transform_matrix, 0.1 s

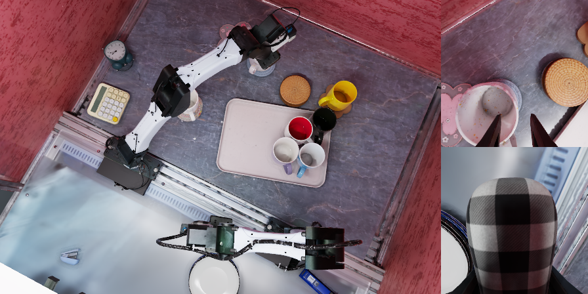R -96 -65 82, -4 12 -99, 96 29 0, 65. L 506 29 141, 41 -28 -87, -56 -83 0, 34. Camera -53 -59 1299, 17 9 -98, 44 -90 0
right matrix: -0.288 0.957 -0.036 -0.096 0.949 0.290 0.120 -0.065 0.125 0.001 -0.992 0.082; gripper: 0.065
left matrix: 0.722 -0.556 0.413 0.506 -0.481 -0.831 -0.278 0.029 0.498 0.002 -0.867 0.141; gripper: 0.034

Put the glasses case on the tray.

right matrix: -0.280 0.959 -0.034 -0.081 0.952 0.282 0.122 -0.060 0.126 0.002 -0.992 0.083; gripper: 0.061
left matrix: 0.727 -0.545 0.418 0.502 -0.469 -0.838 -0.278 0.037 0.502 0.007 -0.865 0.151; gripper: 0.076
